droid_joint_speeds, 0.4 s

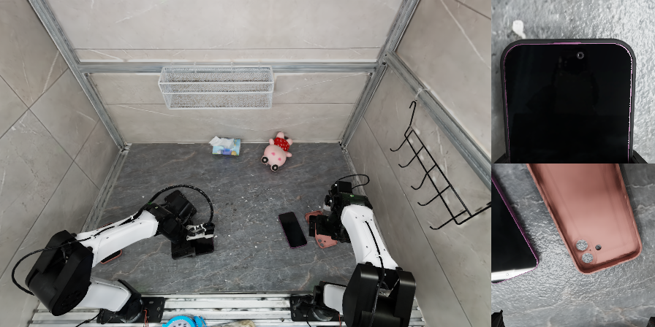R joints -10 73 52 -66 -1 -1, 207 -341 99, 7 1 -100, -17 -99 -2, 91. L joints -32 83 46 -45 14 45, 195 136 42, -2 -26 -96, -98 -20 8, 74. Camera -117 -57 888, 64 -1 -77, -1 -100 0

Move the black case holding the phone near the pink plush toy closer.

[0.00, 0.00, 0.00, 0.00, 0.00, 0.00, 0.00, 0.23, -0.34, -0.27, -0.24, 0.19, 0.70, 0.40]
